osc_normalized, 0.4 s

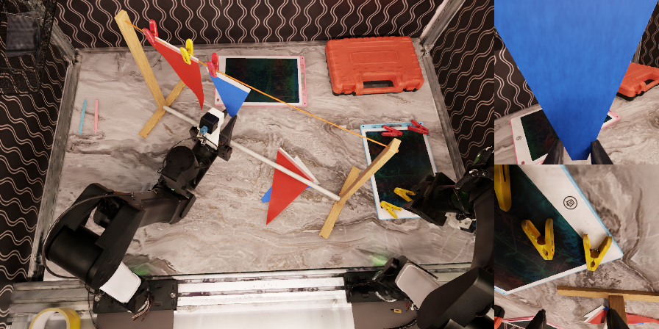R 192 -370 98, 27 24 -93, -81 58 -9, 47. L 388 62 177, 84 -55 2, -55 -84 -5, 23. Camera -7 29 866, 37 -1 -93, -4 -100 -1

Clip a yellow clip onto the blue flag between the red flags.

[-0.018, -0.003, -0.077, 0.010, 0.024, -0.029, -0.02, 0.000, 0.000, 0.000, 0.000, 0.000, 0.000, 0.63]
